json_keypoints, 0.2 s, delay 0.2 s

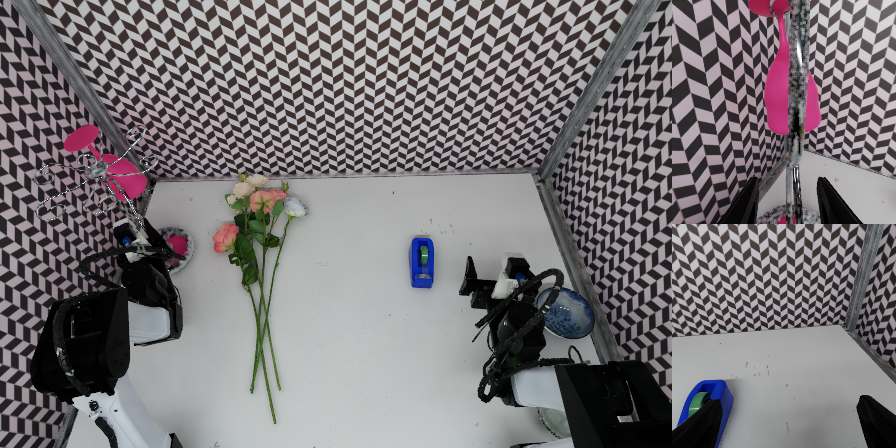R 374 -313 146, 99 -11 -10, -11 -99 0, 93. L 468 455 172, 87 49 10, 49 -87 0, 40. Camera 2 -15 868, 55 3 -83, 0 -100 -4
{"right": {"points": [255.7, -300.2, 157.6, 380.4, -256.5, 145.8, 368.4, -369.3, 145.8]}, "left": {"points": [363.8, 396.2, 160.2, 482.6, 428.6, 172.2, 452.9, 481.2, 172.1]}}

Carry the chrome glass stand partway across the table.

{"left": {"points": [382.9, 405.7, 155.1, 501.9, 434.9, 172.3, 474.0, 487.5, 172.6]}}
